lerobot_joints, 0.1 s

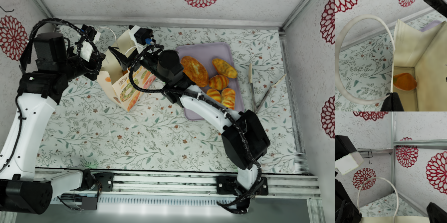R joints 41 119 89 37 -12 3, 432 142 327, 57 81 16, 82 -57 -1, 92. L joints -3 82 76 -35 21 18, 402 222 275, 69 -41 -60, -52 -85 -2, 2. Camera 35 1 874, 29 0 -96, 2 -100 1
{"right_j1.pos": 41.4, "right_j2.pos": 118.8, "right_j3.pos": 88.8, "right_j4.pos": 37.1, "right_j5.pos": -12.0, "right_j6.pos": 3.3, "right_grip.pos": 100, "left_j1.pos": -2.9, "left_j2.pos": 82.1, "left_j3.pos": 76.1, "left_j4.pos": -34.7, "left_j5.pos": 21.4, "left_j6.pos": 18.1, "left_grip.pos": 2}

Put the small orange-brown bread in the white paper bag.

{"right_j1.pos": 39.3, "right_j2.pos": 109.9, "right_j3.pos": 80.8, "right_j4.pos": 32.1, "right_j5.pos": -13.7, "right_j6.pos": 2.9, "right_grip.pos": 100, "left_j1.pos": -2.9, "left_j2.pos": 82.1, "left_j3.pos": 76.1, "left_j4.pos": -34.7, "left_j5.pos": 21.4, "left_j6.pos": 18.1, "left_grip.pos": 0}
